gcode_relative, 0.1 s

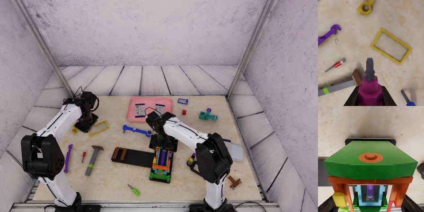R 269 -90 100, 0 -1 -100, -17 -99 1, 82. L 375 312 142, 18 23 -96, 89 -45 6, 27. Camera -133 -67 892, 66 0 -75, 0 -100 0

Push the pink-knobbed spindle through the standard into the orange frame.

T1 G91 G1 X0.0 Y0.0 Z0.0 A0.0 B0.0 C0.0 S72.0
T2 G91 G1 X-1.3 Y-3.5 Z7.5 A0.0 B-0.7 C-0.4 S0.0
